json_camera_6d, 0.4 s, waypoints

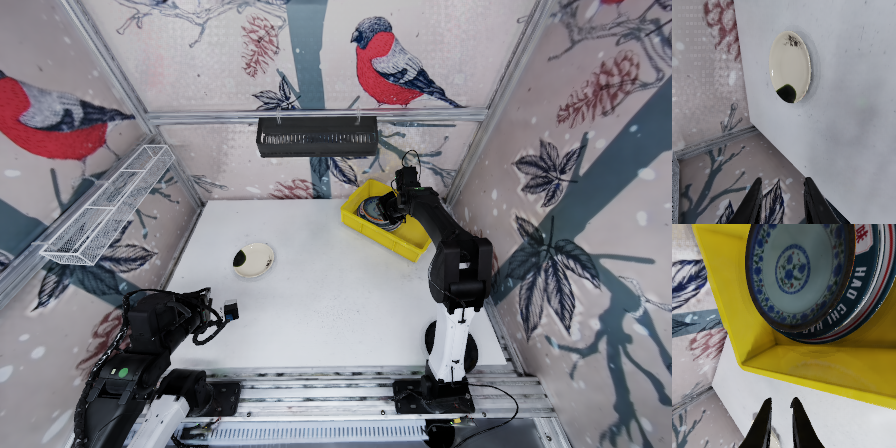R 155 -42 860, -35 11 93, 47 88 7, 16. L -351 195 649, 0 -26 96, 0 96 26, 30. Camera 795, -1 -64 -77
{"right": {"position": [0.155, -0.042, 0.860], "rotation": [0.813, -0.457, 0.359, 0.466, 0.882, 0.067], "gripper": 0.016}, "left": {"position": [-0.351, 0.195, 0.649], "rotation": [1.000, -0.006, 0.004, 0.005, 0.965, 0.263], "gripper": 0.030}}

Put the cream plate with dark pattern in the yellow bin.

{"right": {"position": [0.091, -0.012, 0.848], "rotation": [0.813, -0.456, 0.362, 0.463, 0.883, 0.073], "gripper": 0.016}, "left": {"position": [-0.351, 0.195, 0.649], "rotation": [1.000, -0.007, 0.004, 0.005, 0.964, 0.264], "gripper": 0.031}}
